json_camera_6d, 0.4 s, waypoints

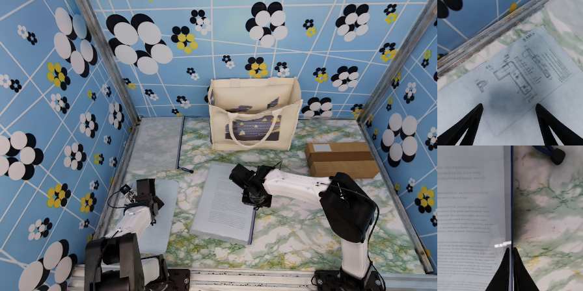R 148 216 914, 12 42 90, 97 15 -20, 5. L -293 252 910, -39 25 89, 64 -62 46, 83. Camera 893, -4 -61 -79
{"right": {"position": [0.148, 0.216, 0.914], "rotation": [0.216, -0.893, 0.394, 0.969, 0.146, -0.201], "gripper": 0.005}, "left": {"position": [-0.293, 0.252, 0.910], "rotation": [-0.665, -0.743, -0.077, 0.639, -0.619, 0.456], "gripper": 0.083}}

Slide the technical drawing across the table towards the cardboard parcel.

{"right": {"position": [0.143, 0.193, 0.888], "rotation": [0.215, -0.897, 0.386, 0.972, 0.161, -0.169], "gripper": 0.000}, "left": {"position": [-0.291, 0.256, 0.915], "rotation": [-0.668, -0.741, -0.075, 0.639, -0.622, 0.453], "gripper": 0.083}}
